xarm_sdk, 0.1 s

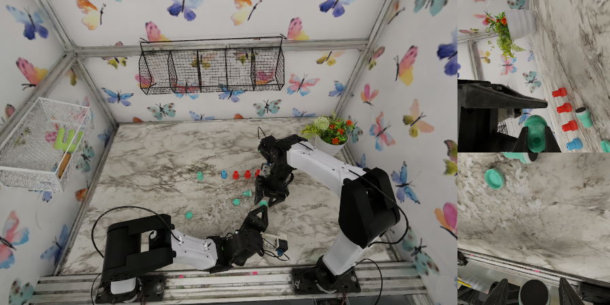R 223 -128 118, -26 30 -92, -9 -95 -28, 47. L 192 -121 118, 82 -53 -22, -10 25 -96, 17. Camera -101 -6 808, 62 -1 -78, -4 -100 -1
right.set_servo_cartesian([222.8, -127.7, 118.0, -162.9, 16.0, -0.7])
right.set_gripper_position(431)
left.set_servo_cartesian([192.2, -121.2, 118.0, -103.0, 8.8, -125.3])
left.set_gripper_position(153)

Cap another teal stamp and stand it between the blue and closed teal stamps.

right.set_servo_cartesian([223.1, -127.8, 117.2, -162.8, 16.1, -0.6])
right.set_gripper_position(437)
left.set_servo_cartesian([192.1, -120.7, 118.4, -103.1, 8.8, -125.3])
left.set_gripper_position(0)
